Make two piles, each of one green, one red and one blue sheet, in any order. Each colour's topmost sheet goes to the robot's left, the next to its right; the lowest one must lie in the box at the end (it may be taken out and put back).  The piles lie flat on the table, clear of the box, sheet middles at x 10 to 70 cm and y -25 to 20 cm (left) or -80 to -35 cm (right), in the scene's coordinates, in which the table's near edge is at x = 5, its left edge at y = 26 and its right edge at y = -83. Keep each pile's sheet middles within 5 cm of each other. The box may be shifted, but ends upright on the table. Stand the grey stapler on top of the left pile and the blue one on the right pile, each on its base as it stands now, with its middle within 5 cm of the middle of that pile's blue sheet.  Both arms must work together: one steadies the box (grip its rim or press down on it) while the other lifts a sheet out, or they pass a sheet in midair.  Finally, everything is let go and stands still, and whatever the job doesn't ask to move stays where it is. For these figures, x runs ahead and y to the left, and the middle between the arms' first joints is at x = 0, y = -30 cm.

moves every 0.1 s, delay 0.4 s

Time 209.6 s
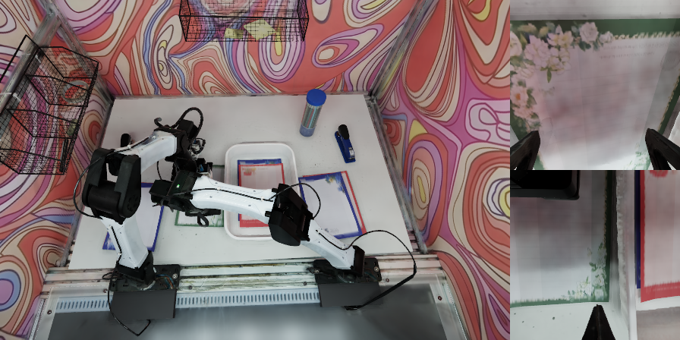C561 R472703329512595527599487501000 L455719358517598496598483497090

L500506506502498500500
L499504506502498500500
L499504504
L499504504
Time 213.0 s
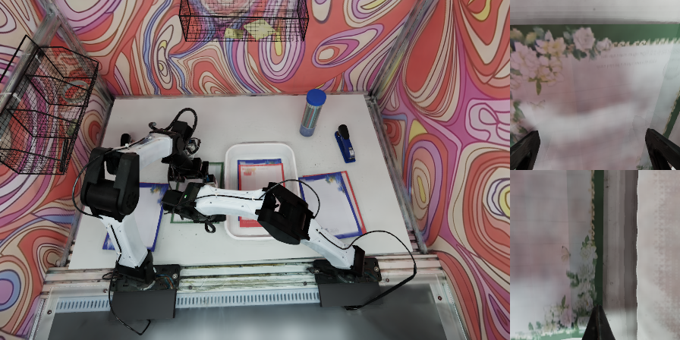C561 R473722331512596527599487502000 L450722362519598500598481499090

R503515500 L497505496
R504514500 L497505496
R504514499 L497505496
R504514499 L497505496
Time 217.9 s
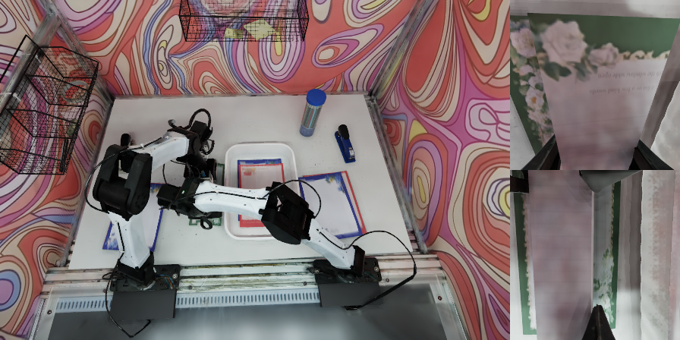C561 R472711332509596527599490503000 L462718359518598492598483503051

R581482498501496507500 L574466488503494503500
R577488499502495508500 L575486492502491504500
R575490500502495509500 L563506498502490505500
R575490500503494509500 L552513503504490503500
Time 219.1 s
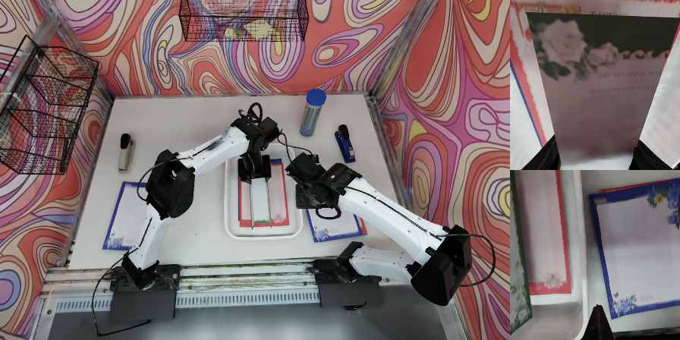C561 R548692331501597526600499501000 L506710353515598490599486510051

R498497499502498502500 L501491518510500499500
R498497499502498502500 L499490517509500500500
R499497500502499502500 L499489517509500500500
R498498500 L499490517509500500500
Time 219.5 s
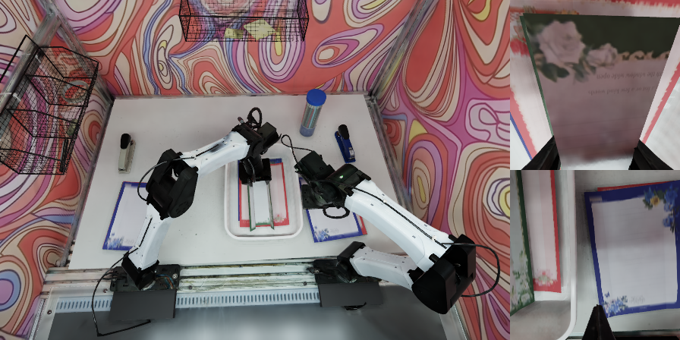C561 R549693331500597525600499507000 L507714354517598492598484510050

L500489515509500499500
L500489512507500499500
L501489508505500498500
L501490504503501498500
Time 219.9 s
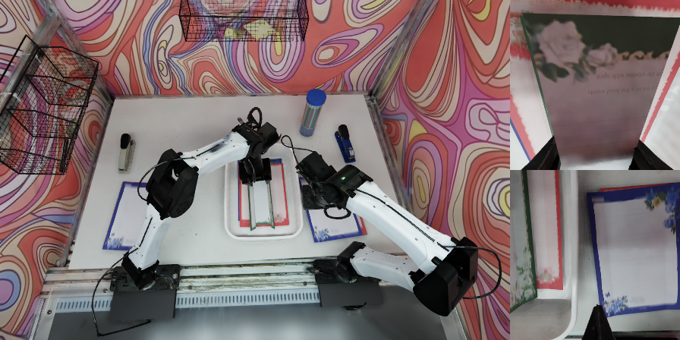C561 R549692331498596526600500508000 L507714355516599494598485510050

L502490502502501498500
L502490501
L502491501
L501494500
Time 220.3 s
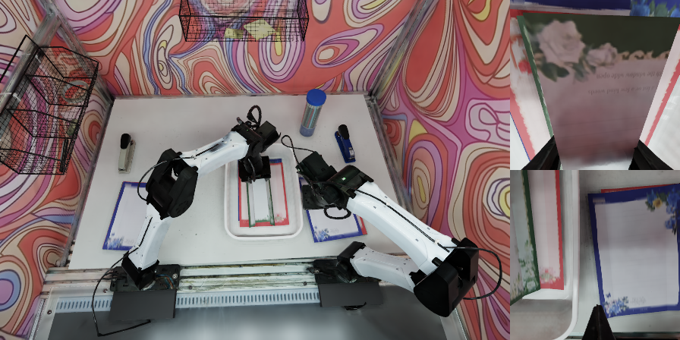C561 R549692331498596527600500508000 L506714358515599498598485510050

L501497499
hold
hold
hold
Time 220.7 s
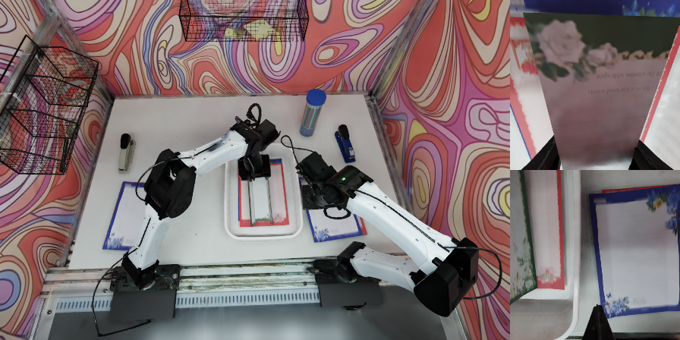C561 R549692331498596527600500508000 L507712359517599500598483509050

hold
R508502508501499500540 L501501499500500500540
R515504516502499500540 L501501500500500500540
R529508533503497501540 L500489500500500500524
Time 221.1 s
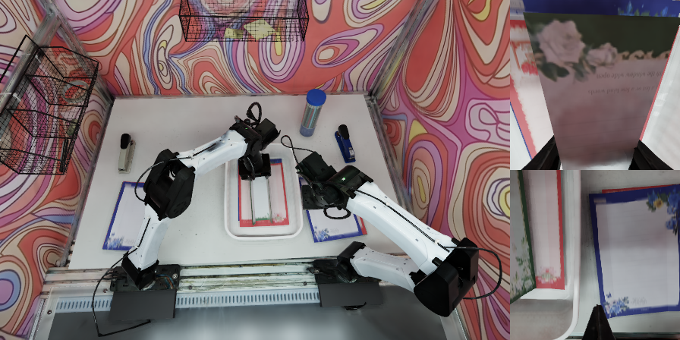C561 R549692331498596527600500508000 L507712359517599500598483509050

R537509546505494501540 L500478499
R543512559507490501534 L500457499
R543515565508486500514 L498441498
R543515570510484501500 L483431497501499502500
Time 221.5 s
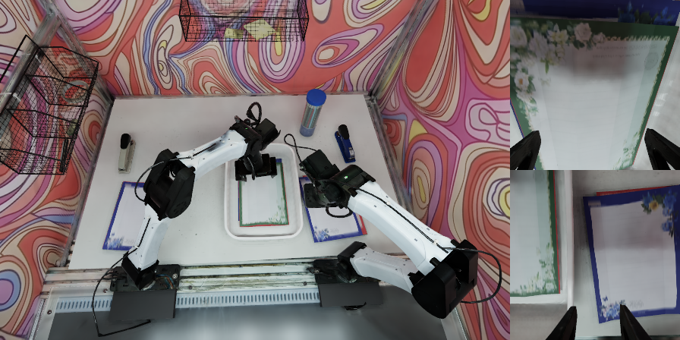C561 R554694334498596527600501505046 L507711359517599500598483509090

R544513573511483501500 L467432495502498505500
R544508577514483501500 L438453494504496509500
R546502582516483501500 L419468499508494512500
R544500579516485501500 L406486503512494512500
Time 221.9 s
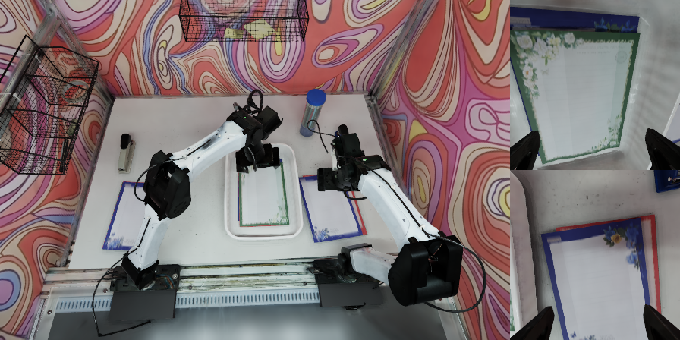C561 R571700351498596529600501504079 L510692362522597505597478508090

R542500574515486500500 L407497510517494511500
R531499557513488500500 L411506515519495510500
R522499543510490500500 L416507521521496510500
R511496527507492501500 L419507525522497509500
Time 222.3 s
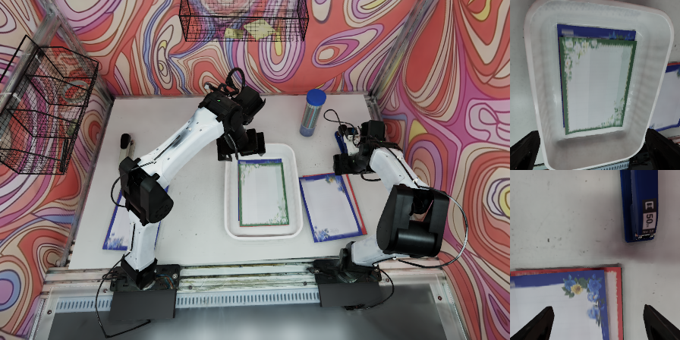C561 R587706372493594535599503513079 L488677359515598512598484513090

R505495518505494501500 L419507525523497509500
R501496512504496501500 L424511524522498509500
R501497509503497501500 L429515523521499509500
R502497509503498501500 L437521523519500509500
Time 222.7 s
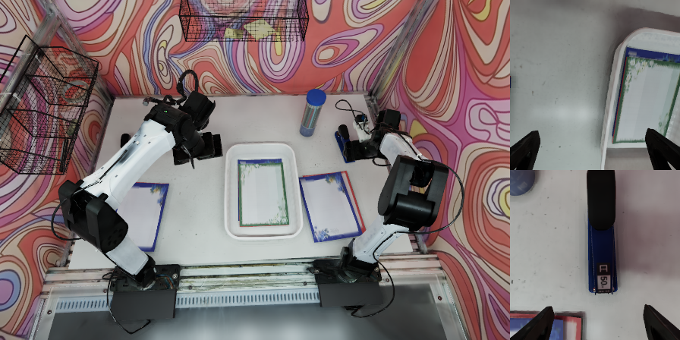C561 R595708385490591541598502520079 L457677359504596529598490519090

R502497508503498501500 L442526523517500508500
R502498508 L449529522517500507500
R502499505 L453529522517501506500
R501500503 L457528522517502506500
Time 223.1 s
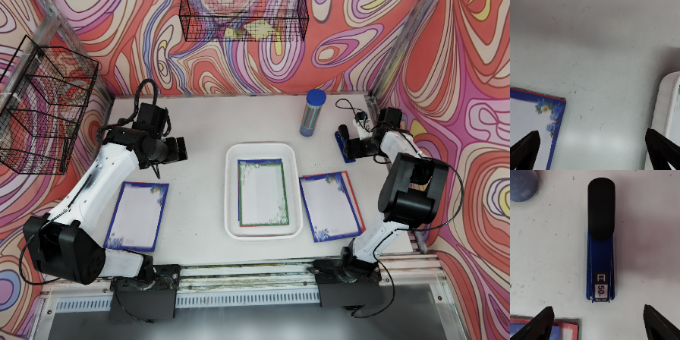C561 R595707387489590542597502523079 L431681361495589545597493524090

L457525523517502505500
L457525523518502505500
L457526522517502505500
L457530521516502505500
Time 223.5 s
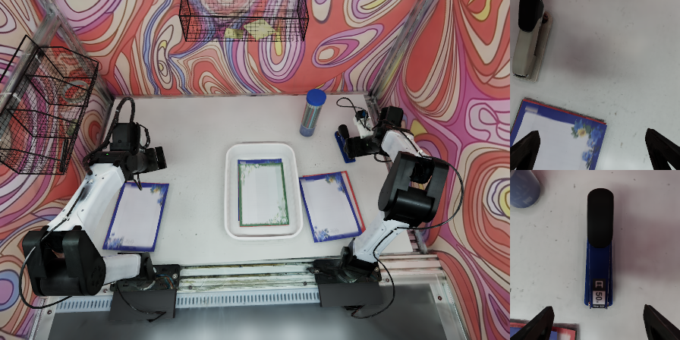C561 R595707388487589544597502524079 L412693362486584553596498528090

L457530521516502505500
L465522520515502505500
L473515519515503505500
L486504517512504505500
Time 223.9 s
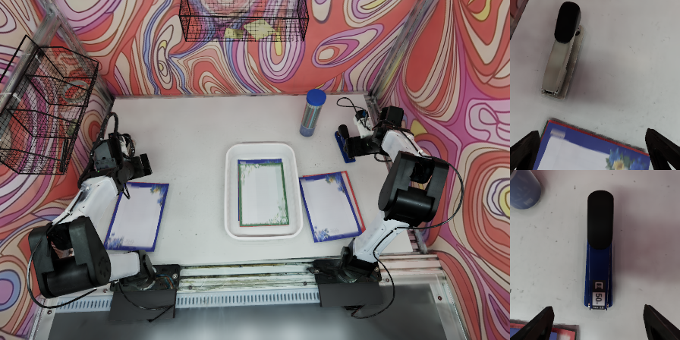C561 R595707389487589544597502524079 L397703364481576562595498532090

L494500513509504503500
L500499508506503502500
L502503505504503501500
L502506502
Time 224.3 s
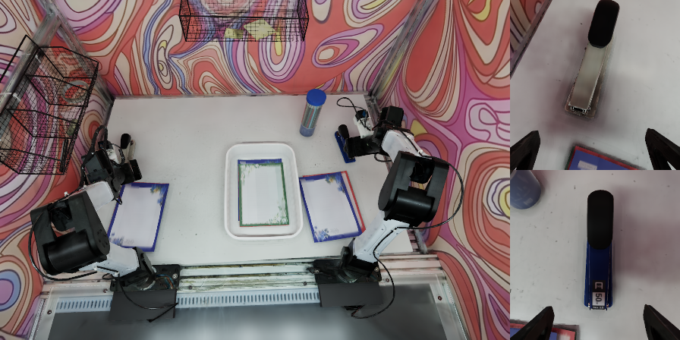C561 R595707389487589544597502524079 L386710366477570568594499533090

L502507501
L502508500
L501505500
hold
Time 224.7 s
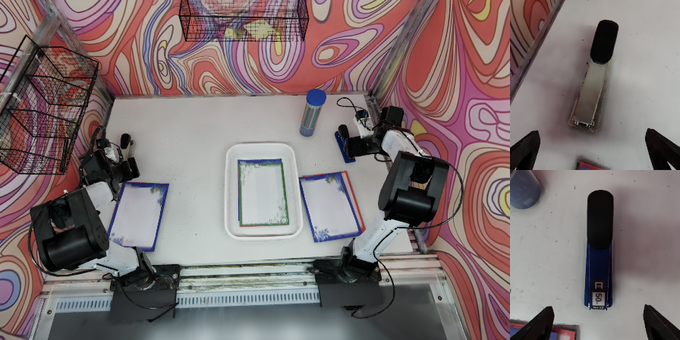C561 R595707389487589544597502524079 L386708368477565572595500531090

hold
hold
hold
L500502499
